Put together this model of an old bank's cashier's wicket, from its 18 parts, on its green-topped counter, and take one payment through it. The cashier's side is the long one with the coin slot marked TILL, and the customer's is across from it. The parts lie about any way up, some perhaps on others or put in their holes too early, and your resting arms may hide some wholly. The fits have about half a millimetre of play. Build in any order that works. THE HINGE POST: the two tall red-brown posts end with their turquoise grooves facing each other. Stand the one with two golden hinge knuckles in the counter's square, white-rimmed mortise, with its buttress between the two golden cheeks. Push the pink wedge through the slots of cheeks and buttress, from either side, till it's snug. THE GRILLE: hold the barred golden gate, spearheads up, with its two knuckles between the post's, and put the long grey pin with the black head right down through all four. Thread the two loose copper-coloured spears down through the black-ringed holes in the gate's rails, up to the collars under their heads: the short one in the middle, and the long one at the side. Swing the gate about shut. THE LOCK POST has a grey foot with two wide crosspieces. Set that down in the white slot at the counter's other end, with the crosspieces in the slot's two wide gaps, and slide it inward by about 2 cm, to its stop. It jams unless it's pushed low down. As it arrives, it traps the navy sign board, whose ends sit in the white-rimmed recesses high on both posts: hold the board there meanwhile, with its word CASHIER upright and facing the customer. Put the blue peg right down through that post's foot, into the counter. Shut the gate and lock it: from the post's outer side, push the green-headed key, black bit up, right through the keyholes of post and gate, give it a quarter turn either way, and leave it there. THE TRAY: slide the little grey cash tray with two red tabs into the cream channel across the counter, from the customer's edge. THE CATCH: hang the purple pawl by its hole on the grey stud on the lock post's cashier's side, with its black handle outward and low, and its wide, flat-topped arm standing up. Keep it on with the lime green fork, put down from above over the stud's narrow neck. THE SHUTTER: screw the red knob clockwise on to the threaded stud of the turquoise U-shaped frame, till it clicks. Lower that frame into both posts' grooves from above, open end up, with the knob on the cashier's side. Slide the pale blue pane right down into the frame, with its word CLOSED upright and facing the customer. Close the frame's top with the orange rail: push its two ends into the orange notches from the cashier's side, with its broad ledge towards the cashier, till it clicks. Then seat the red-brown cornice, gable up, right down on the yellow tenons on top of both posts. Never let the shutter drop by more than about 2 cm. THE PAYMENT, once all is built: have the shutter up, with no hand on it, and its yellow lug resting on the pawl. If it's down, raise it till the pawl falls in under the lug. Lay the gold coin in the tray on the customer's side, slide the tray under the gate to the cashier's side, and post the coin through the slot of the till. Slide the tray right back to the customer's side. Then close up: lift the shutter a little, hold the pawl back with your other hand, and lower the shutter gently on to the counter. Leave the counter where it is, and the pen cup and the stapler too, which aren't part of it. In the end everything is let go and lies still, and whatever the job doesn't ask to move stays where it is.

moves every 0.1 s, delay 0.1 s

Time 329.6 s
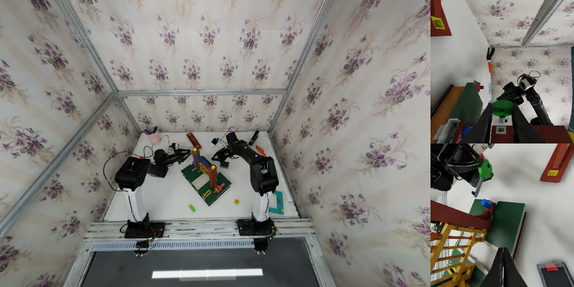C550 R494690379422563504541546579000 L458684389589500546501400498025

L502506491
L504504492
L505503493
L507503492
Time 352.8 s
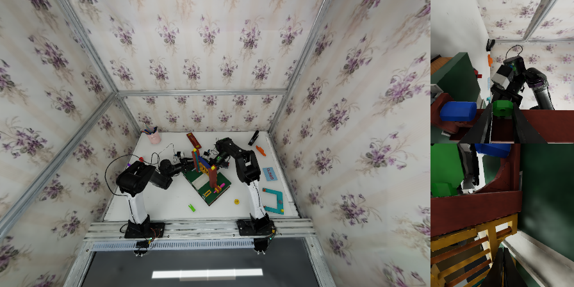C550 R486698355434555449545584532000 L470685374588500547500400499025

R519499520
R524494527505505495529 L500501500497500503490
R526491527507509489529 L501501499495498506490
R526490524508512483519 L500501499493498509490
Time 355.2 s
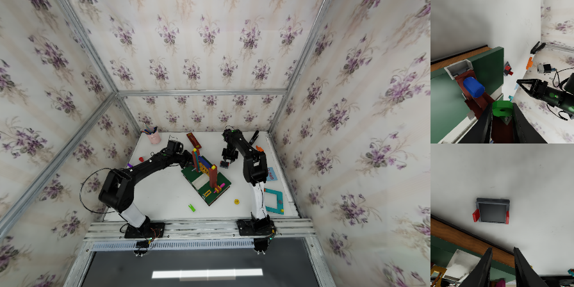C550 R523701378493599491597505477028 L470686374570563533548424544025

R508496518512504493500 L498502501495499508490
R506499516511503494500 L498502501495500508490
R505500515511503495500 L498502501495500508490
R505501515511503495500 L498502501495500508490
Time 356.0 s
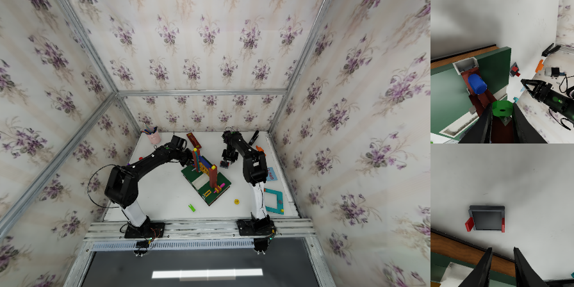C550 R524705379496600493596502474028 L470686374560577522558439554025

R504491515511502496500 L495502500487499518490
R504491515510502496500 L495502499487499518490
R504490513509502496500 L495502499487499518490
R503490510508501497500 L495502499487499518490
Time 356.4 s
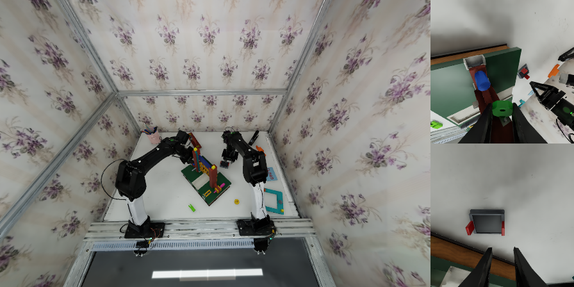C550 R524705381498600497596501473028 L470686374550586512565454560025

R502491507505500498500 L494502499488499518490
R501495503 L494501498488499518490
L494501498489498517490
L494501498489497516490
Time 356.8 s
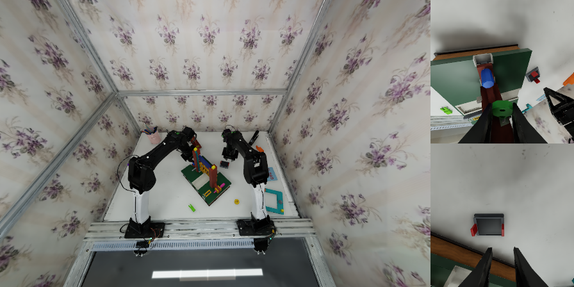C550 R525702383500600503596501473028 L470686374537593500571472565025

L494501498490497514490
L494501498491497513490
L494501498494497510490
L494501498496497507490
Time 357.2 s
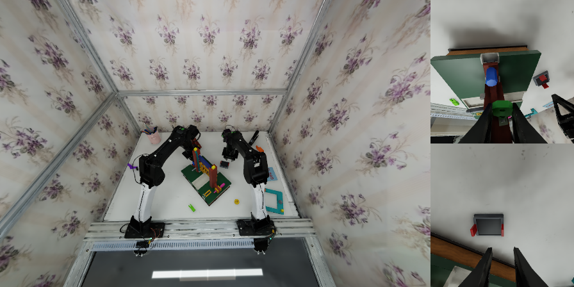C550 R525702383500600503596501473028 L470687374526596490573488567025

L495501499498498506490
L496501500499498505490
R499502499 L496501500500498505490
R500502499 L496501500500498504490
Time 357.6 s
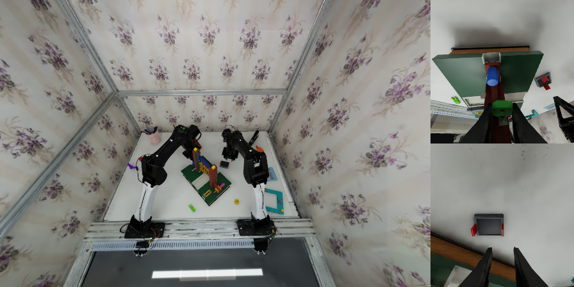C550 R525702383500600503596501473028 L470687374525596489573489568025

R500503499 L496501501500499504490
R500503500 L496501501500499503490
R500503500 L496501500
R499503500 L497501501
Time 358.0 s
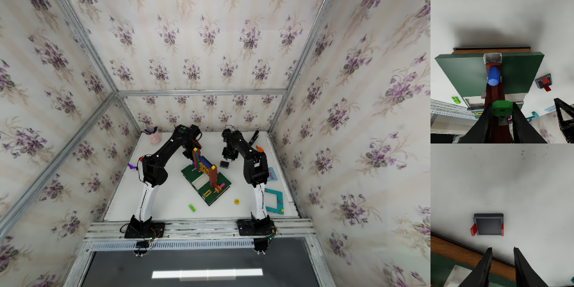C550 R525702383500600503596501473028 L470687374523597489572491569025

R500503500 L497501501
R500503500 L497501501
R500502500 L497501501
L497501501
L497501501
L497501501
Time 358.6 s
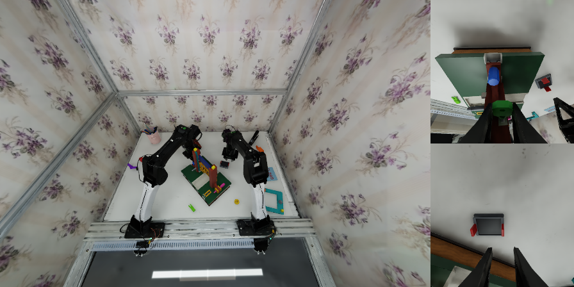C550 R525702383500600502596501473028 L470687374523597489572491569025

L497501501
R500509500502500499500 L499501500
R500518499504500498500 L500501499499501501490
R500526500505499498500 L501501499
R500525502507499498500 L501502498
R500515509508500499500 L501502498499501500514
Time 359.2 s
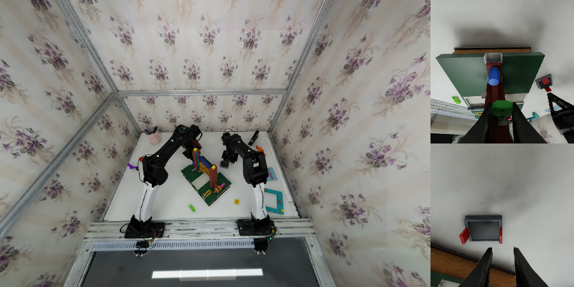C550 R525710381501600501596499473028 L470686374522597489572491569025

R500510511508500499500 L501502498499501499512
R501506511507500499500 L501502498499501499510
R503508506505501499500 L499502500
R503507503503501498500 L492500508505500504500
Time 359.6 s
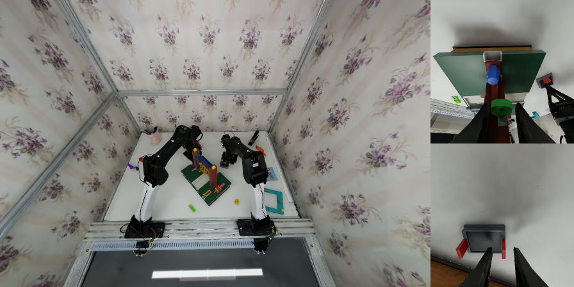C550 R524714383501600506596501473028 L471687373522597488573491568037

R504505502503501498500 L485498516510499508500
R504502502502501498500 L479497523514499512500
R504503500 L475494528518498515500
R504502500502501498472 L465490529520499512500
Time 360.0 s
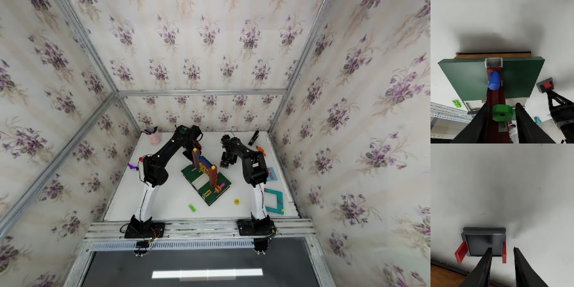C550 R524714384501600507596501473028 L469688375517598493573493568037

R504502500502501498472 L457486529521500509500
R503501500501500498489 L458482527519501505500
R503501499 L452478530521502504500
R503501499 L446483531521502505500
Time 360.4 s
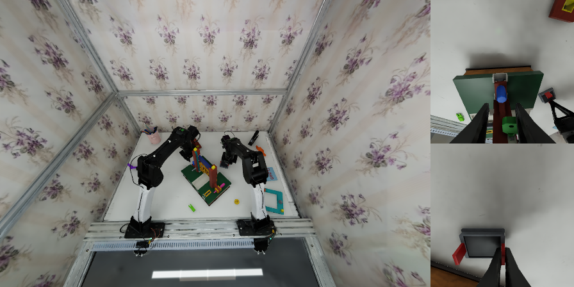C550 R525715384501600507596501473004 L461688378510599504574490566037

R503501499 L448488527520504505500
R503501499 L451488527522505504500
R503501499 L451489526523505505500
R503501499 L449489526523505505500
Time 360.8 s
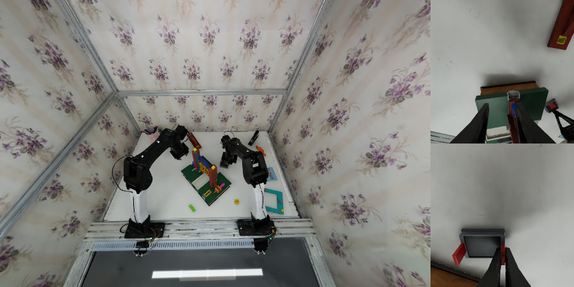C550 R525715384502600508596500474004 L444689381507598516576484563037

R503501499 L463486525520504505500
R502495499 L463488525520503506500
R502489500 L460491522521503507500
R502483500 L452495516521503508500
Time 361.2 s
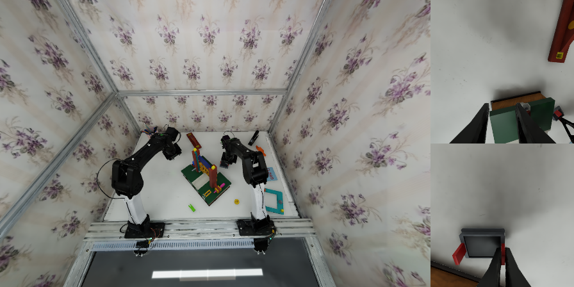C550 R525715384502600508596500474004 L434690383505596526579480558037

R502478500 L445492518522502510500
R500473500 L445490520524502511500
R496469502501500503497 L448490520524503512500
R494472504502500505496 L448493516523502514492
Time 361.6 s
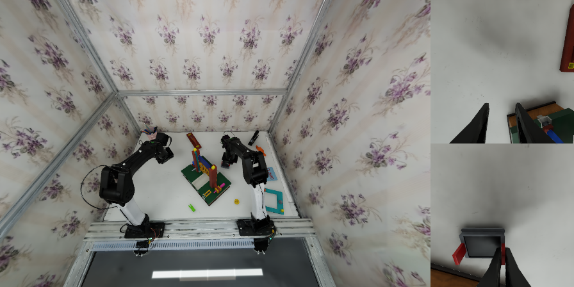C550 R527713383507600506596495474004 L420694381500593536581478555037

R493476504502500505497 L448492515522502515492
R493479503503500505497 L447492514522501515495
R493479505503501505497 L447491513522501516500
R492480506504500506497 L447491510522500517500
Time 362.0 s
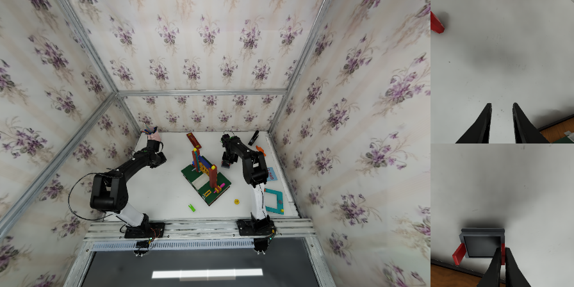C550 R527712382507600505596494474004 L406699378493588547584480551029

R492480506504500506497 L449489509521500518500
R492482505503500506497 L449489508520499519500
R493486504502500505497 L448488507520498520500
R495493501501500503497 L452487506519498519500
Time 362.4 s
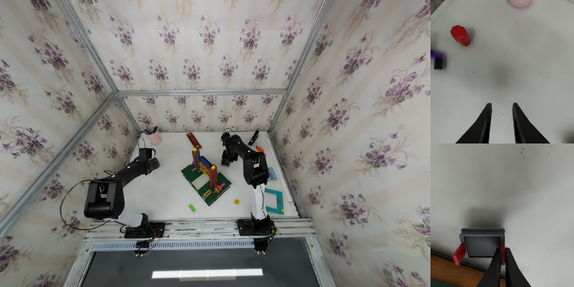C550 R526707384505600508596498474004 L394704375483582555586486548028

R498500498 L454486504518498520500
R500502498 L454484503518497520500
R501503498 L455484500517497520500
R501503499 L455484498516496520500
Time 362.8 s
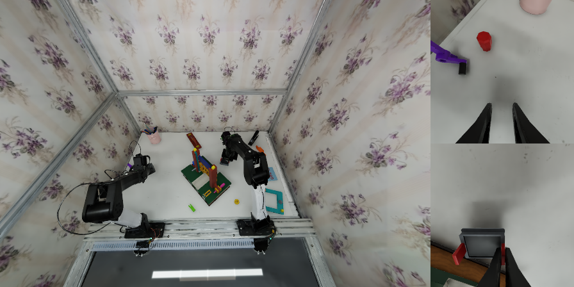C550 R525706384502600508597500474004 L382710369471574561587495548028

R501503499 L459481499516496520500
R501502499 L462480500515496519500
R501502499 L465479500514495518500
R501502499 L467479500513495517500
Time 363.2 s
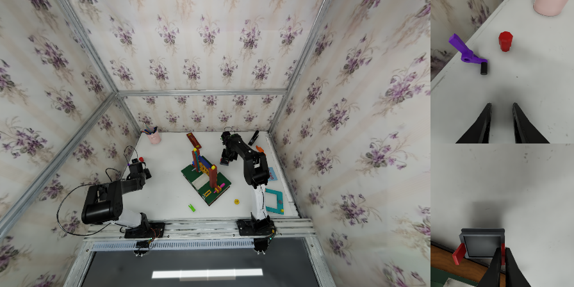C550 R525706384502600508597500474004 L374712364462567564587502549028

R501502499 L471480500512495515500
L474483506510496512500
L478486510508496510500
L480488513507497508500
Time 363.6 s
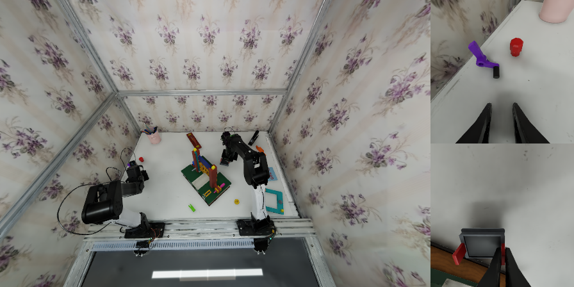C550 R525706384502600508597500474004 L370712363457561566586506550028

L480487513507497507500
L480485514508497507500
L480483517508497507500
L482482517509497506500
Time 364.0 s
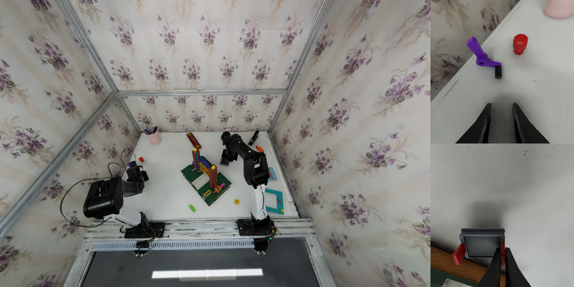C550 R525706384502600508597500474004 L369715364456561565586508550028

L483480515509497506500
L484480512508497506500
L485480511508497506500
L486481511508497505500
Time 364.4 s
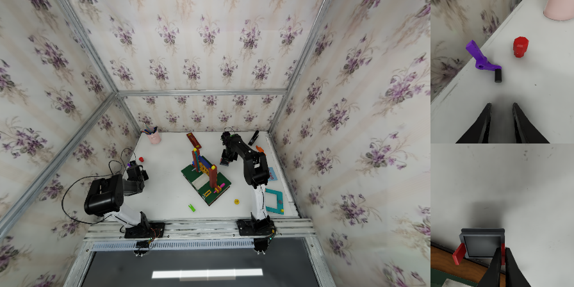C550 R525706384502600508597500474004 L368715365455560566586508550028

L486481510507497505500
L488484509506497505500
L491488506505498504500
L495493503503499502500
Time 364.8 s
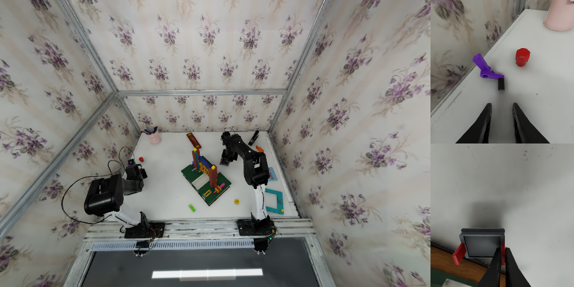C550 R525706384503600508597500474004 L365711368452555568585509552028

L497498500
hold
hold
hold
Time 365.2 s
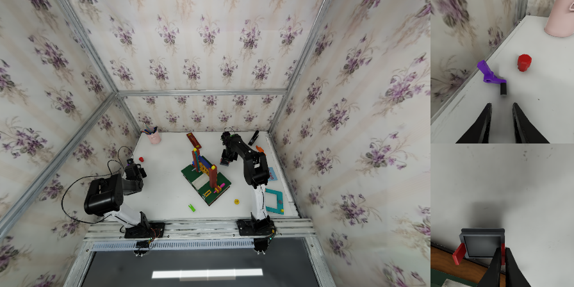C550 R525706384503600508596499474004 L364710368451553569584509553028

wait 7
R500499502500492501497 L498505504
R499498504500484501497 L495509509
R497497505499477501497 L492512514
R494497505499474501497 L491510519
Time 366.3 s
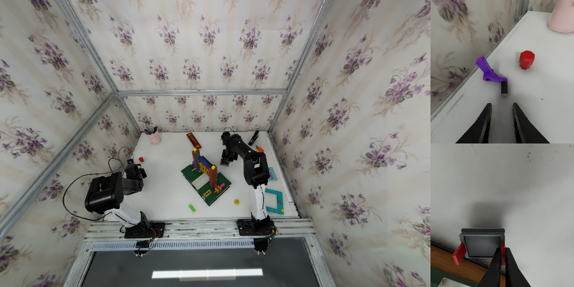C550 R525706384503600508598499481004 L363713368451556567584509554028

R492496505499472501497 L491505521
R491499502498471501497 L491502521503501501500
R491500500497470501497 L492500518503502501500
R492500500497470501497 L494501514
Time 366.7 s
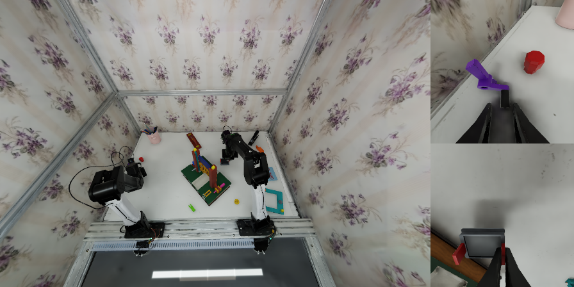C550 R525704385501600510600498509004 L359717374450555567583510554028

R493500501497471501497 L497500509
R493500501497471500497 L500500506
R492500500497471500497 L502501504
R492500499497470501497 L502501504
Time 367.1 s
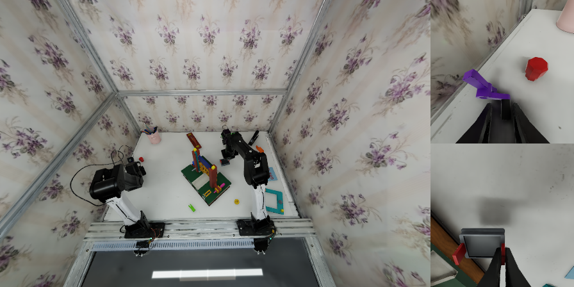C550 R524702386500600510595497531004 L358717375450554567583510554028

R490502498497470501497 L502500504
R488502497497470502497 L502500503
R484501494497474502497 L502501501
R481502492497478502497
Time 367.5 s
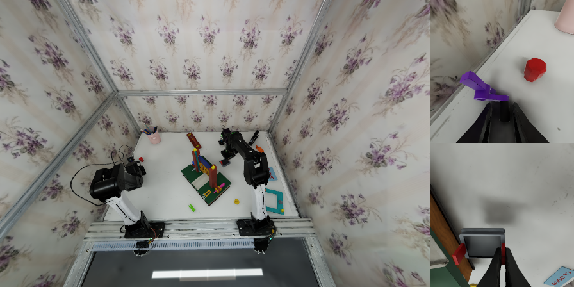C550 R523701386498600509584496554004 L358717376451554568584509553028

R481502492498483503497
R481502492498489503497
R484502491498494503497
R485502490498497503497
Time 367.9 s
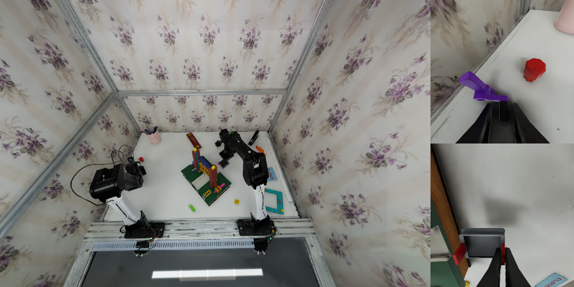C550 R520701385497600508576497565004 L358717376451554568584509553028

R485502490498498503497
R484499491498499503497
R486497493499500504497
R488497495499500504497
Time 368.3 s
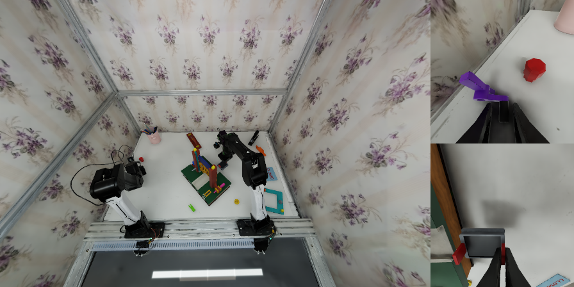C550 R518702382498600506575497566004 L358717376451554568584509553028

R491497496500500504497
R491496497500499503497
R492496497500499503497
R491495498500499504497
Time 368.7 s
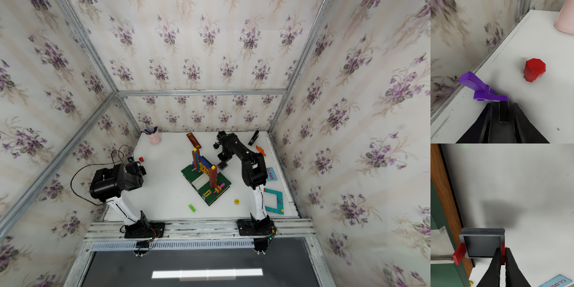C550 R518703382498600506575498566004 L358717376451554568584509553028

R492495498500499503497
R494495499
R496496500
R498497501
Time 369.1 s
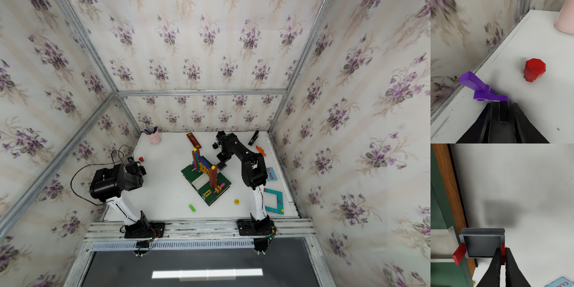C550 R516702381495600506575500567004 L358717376451554568584509553028

R500497501
R500497502
R500498501
hold
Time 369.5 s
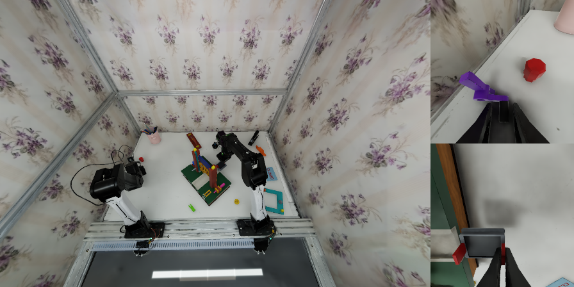C550 R515702381495600506574500567004 L358717376451554568584509553028

hold
hold
L500500500500500500472
L500500500500500500472
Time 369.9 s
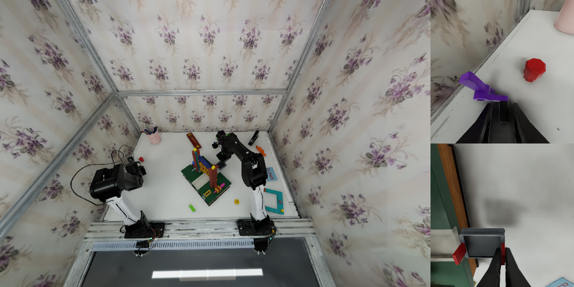C550 R515702381495600506574500567004 L358717376451554568584509553021

L500500500500500500488
L500500500500500500488
L500500500500500500488
L500491500
L500482499
L500474499
L500466500501499500490
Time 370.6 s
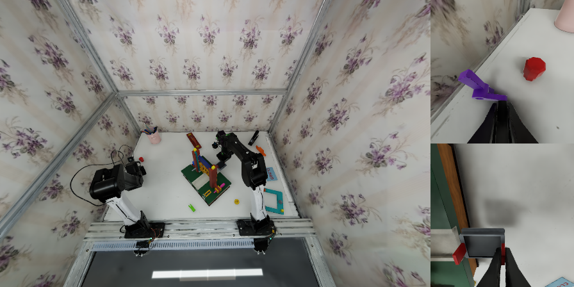C550 R515702381495600506574500567004 L358716375451556567584509553013

L499470503
L499479503
L499489501
L499491501
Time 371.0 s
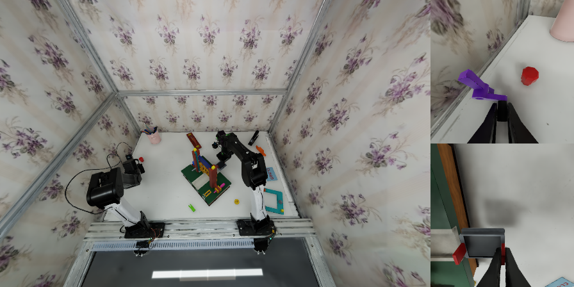C550 R515702381495600506574500567004 L359711375452556567584510553013

L498488502503499500490
L498487503504499501490
L498488504504499501490
L499492504503500501490
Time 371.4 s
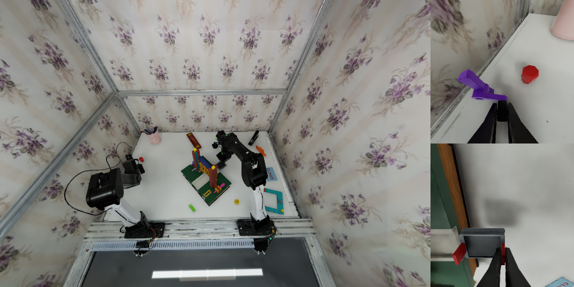C550 R515702381495600506574500567004 L359710375452556567584509553013

L498496502
L499497501
L499498501
L500498501
L500498501
